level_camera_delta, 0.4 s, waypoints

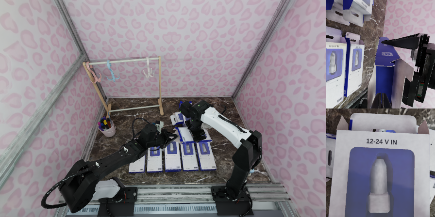R 183 703 393, 11 99 5, 29 2 -96, 89. L 66 675 363, 86 34 37, 32 -94 11, 0. Camera 876, 0 77 64, 100 0 0

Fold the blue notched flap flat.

R504500504500503500498 L496457524511492483501
